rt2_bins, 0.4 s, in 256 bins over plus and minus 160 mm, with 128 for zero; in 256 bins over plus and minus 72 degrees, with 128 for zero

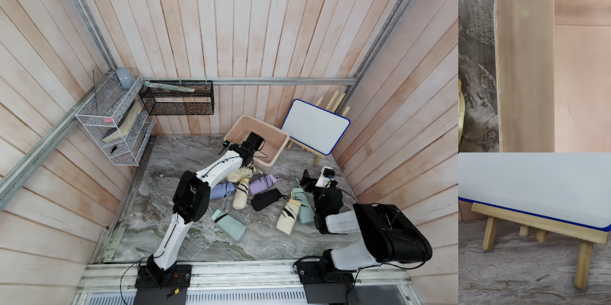R 364 -351 129, 97 -23 -9, -23 -97 -2, 85. L 499 -34 121, 67 -9 -74, 61 -49 62, 14. Camera -49 62 800, 63 -1 -77, -2 -100 0

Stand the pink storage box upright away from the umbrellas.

0 128 128 128 128 128 128 0 123 134 177 125 121 126 255
